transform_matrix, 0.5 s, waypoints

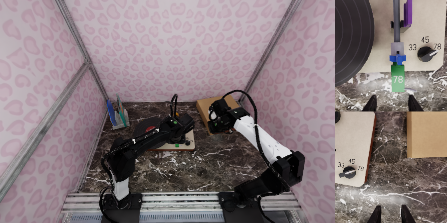R 324 -197 203, 33 7 -94, 18 -98 -1, 24. L 285 18 157, 31 -4 -95, -4 -100 3, 38. Camera -115 61 888, 65 0 -76, -1 -100 -1
right matrix: 0.926 0.177 0.334 0.324 0.164 -0.984 0.067 -0.197 0.340 -0.007 -0.940 0.203; gripper: 0.024
left matrix: 0.951 -0.043 0.306 0.285 -0.033 -0.999 -0.037 0.018 0.307 0.025 -0.951 0.157; gripper: 0.038

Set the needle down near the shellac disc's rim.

right matrix: 0.925 0.172 0.338 0.319 0.164 -0.985 0.055 -0.201 0.342 0.005 -0.940 0.202
left matrix: 0.946 -0.010 0.325 0.293 -0.008 -1.000 -0.007 0.008 0.325 0.004 -0.946 0.144; gripper: 0.039
